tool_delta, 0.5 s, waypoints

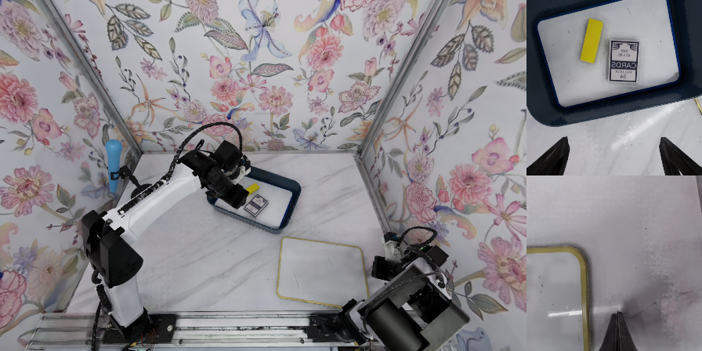R 393 773 236, -7 91 41, 97 16 -17, 0. L -98 610 417, 20 94 28, 81 0 -59, 82. Camera 794, 0 77 64, 100 0 0

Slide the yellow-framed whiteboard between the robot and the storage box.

R499489510506500500500 L500500500500500500501
